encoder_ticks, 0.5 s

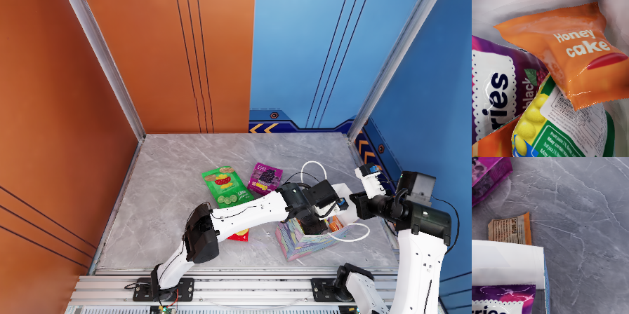R joints -23 50 67 -71 -26 -30, 211 -314 262, 66 20 -72, 28 -96 0, 2. L joints -70 125 124 -58 5 7, 166 -209 169, 8 -49 -86, -98 -19 2, 47. Camera -138 51 879, 64 1 -77, 0 -100 -1
1790,2615,2812,1238,1754,1702,2,1248,3475,3459,1383,2110,2127,47

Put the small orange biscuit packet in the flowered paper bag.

1790,2615,2812,1238,1754,1702,0,1255,3445,3539,1362,2153,2104,47
